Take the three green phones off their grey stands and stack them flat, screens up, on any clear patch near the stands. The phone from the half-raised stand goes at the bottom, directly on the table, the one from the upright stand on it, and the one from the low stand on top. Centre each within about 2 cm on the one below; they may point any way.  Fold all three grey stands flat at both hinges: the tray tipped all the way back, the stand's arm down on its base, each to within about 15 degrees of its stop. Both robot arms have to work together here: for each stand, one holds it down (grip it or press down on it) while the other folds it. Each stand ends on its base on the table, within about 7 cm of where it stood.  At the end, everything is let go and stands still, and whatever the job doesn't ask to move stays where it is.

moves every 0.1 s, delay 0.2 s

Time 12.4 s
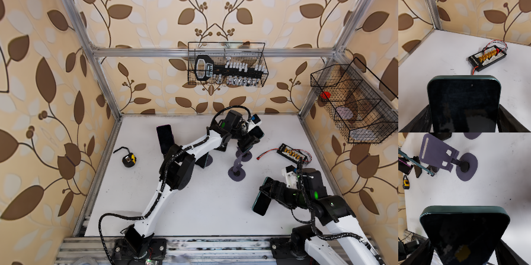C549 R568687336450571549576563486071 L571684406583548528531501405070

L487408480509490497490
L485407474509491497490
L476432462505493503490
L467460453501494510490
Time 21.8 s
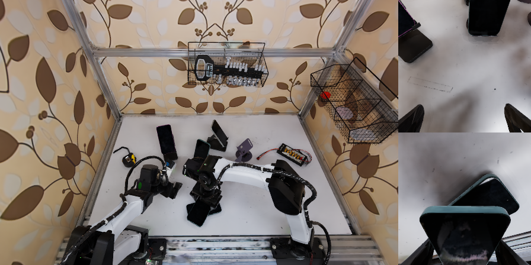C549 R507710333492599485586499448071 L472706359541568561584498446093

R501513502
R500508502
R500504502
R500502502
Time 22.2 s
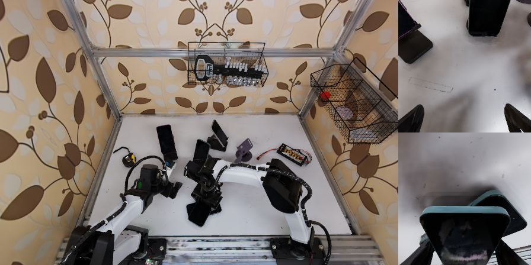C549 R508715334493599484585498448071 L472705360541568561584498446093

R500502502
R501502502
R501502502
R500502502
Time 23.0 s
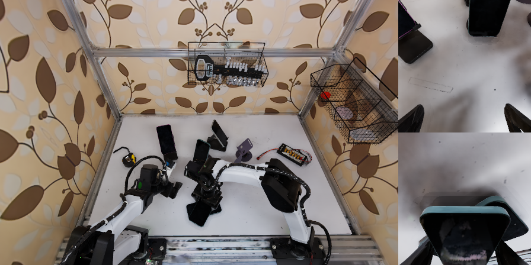C549 R508716335493599484586498449071 L472705360541568561584498446093

R499498500
R501497499500500500516
R503497498499500499516
R501480500500500500522
R499464502502499502509
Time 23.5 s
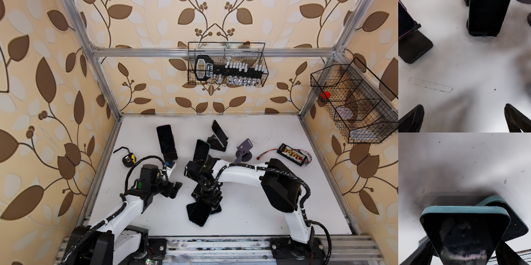C549 R508716335493598484586498449078 L472705360541568561584498446093

R499456506505497503505 L507487510505498497500
R503454508508495504500 L513474520510497495500
R516462513512489503500 L524461528515497492500
R527471517517483502500 L530453533518497489500
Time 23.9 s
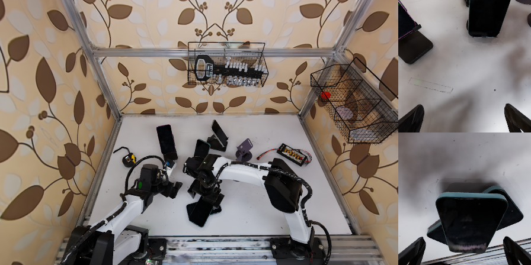C549 R507709336491598485587500450093 L473704360542567562584498445093

R540471526525476502500 L536451534520498488500
R548469533530471503500 L539449535520499487500
R552463540536467506500 L539456534518499488500
R552461546540464508500 L538461534516499489500
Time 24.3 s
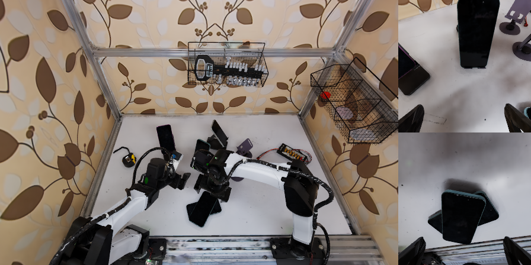C549 R515701339489599496593509465093 L484694368548554569582500443093

R554466546542464508500 L530480531511499492500
R554471547543463507500 L523496528507499495500
R553479544541467506500 L514506520503498498500
R550483541539470505500 L510509513501499499500
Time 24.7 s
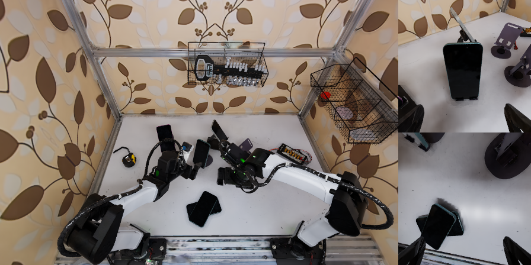C549 R535691349477595523597524500093 L495688377553544573581500441093

R539488533531475505500 L506501508
R530491528525480504500 L504495507503499497500
R519495521517487503500 L503493505503499497500
R515498516511493502500 L502493505503499497500
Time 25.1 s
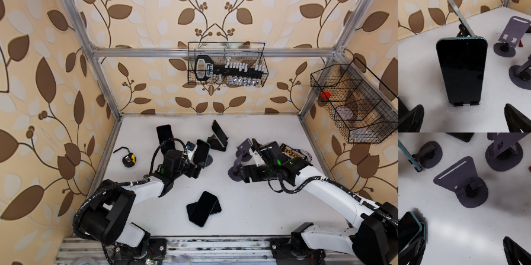C549 R557690359467584543594523526093 L498692380552546572581500441093

R505496511509496503500 L502494504503499497500
R499493508508497503500 L502494504503499497500
R495493506507497503500 L501496503502499498500
R495491506506498503500 L501498502
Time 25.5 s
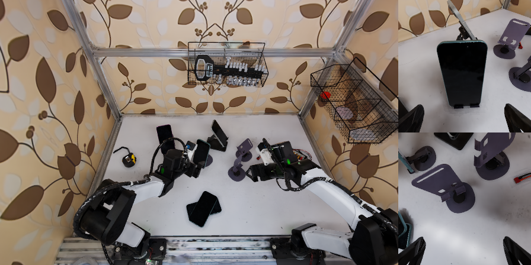C549 R563692362464582546592522533093 L498691380553544573581500441093

R496491506506499503500
R496492506506499503500
R497493505505499502500
R498496504503500501500
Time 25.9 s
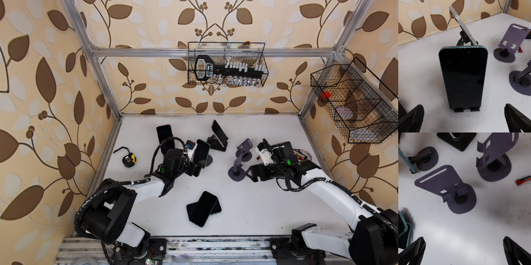C549 R563691363463580547591522535093 L498690381553543573581500442093

R499498503
hold
hold
hold
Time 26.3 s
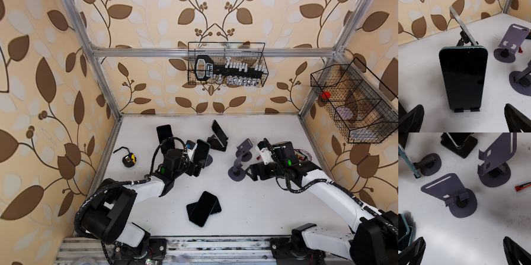C549 R562690364462578549591522536093 L498690381553543574581500442093

hold
L504502508500497500500
L508503515499494499500
L512504520500495499500
L513502520501496499500
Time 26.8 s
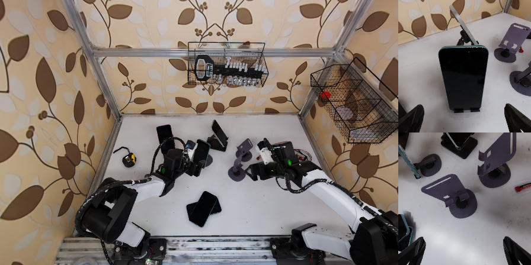C549 R562689364461578550591522536093 L499691382552544574582500443093

L512501519502498499500
L511502518
L510503517
L509504516501499499500
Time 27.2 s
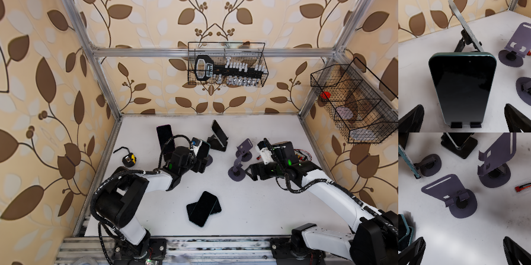C549 R562689364461578550591522536093 L504694388549545575583500445093

L506501510
L503498506
L501496502
L500496502
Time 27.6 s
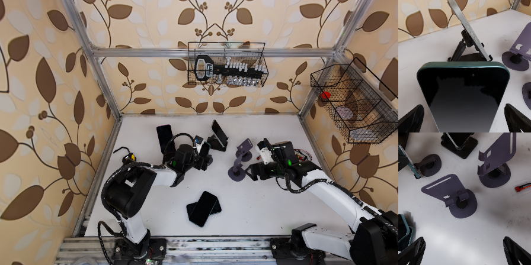C549 R562689364461578550591522536093 L506697392549545575584500445093

L500497502
L500497502
L500497501
L500498501
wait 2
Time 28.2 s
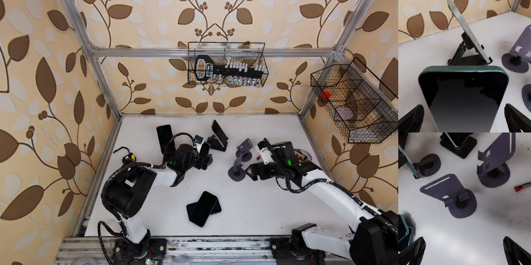C549 R562690364462578550591522535093 L506696392549544575584500445093

hold
L500500500499500500460
L500499500499500500460
L500499500500500500460
L500500500500500500460
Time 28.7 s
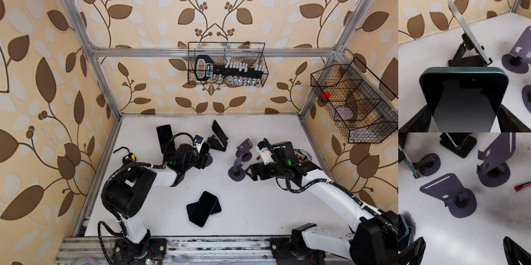C549 R562690364462578549591522535093 L506696392549544575584499446073

L500499500500500500460
L500499500500500500460
L500490500498500501490
L501480501497501501490
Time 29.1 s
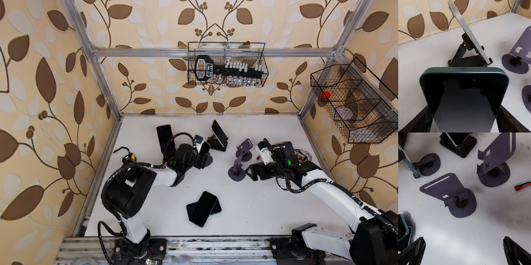C549 R562690364462578549591522535093 L506696392549544575584499446071

L499471498497501501490
L498463494499501501490
L495469483496503504490
L493480474493505508490
